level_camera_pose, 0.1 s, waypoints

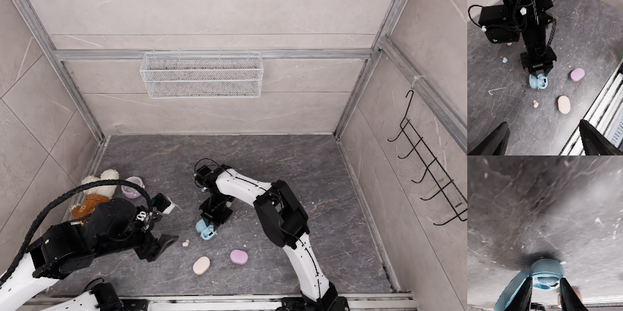R -75 855 384, -20 94 -27, 84 2 -54, 29. L -179 632 274, 54 70 46, 66 0 -76, 75. Camera 891, 0 77 64, 100 0 0
R481714346480594473584502446029 L455658319554570546566500424075

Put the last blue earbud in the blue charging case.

R483708346480594473585503447025 L458670333543570558580500440068
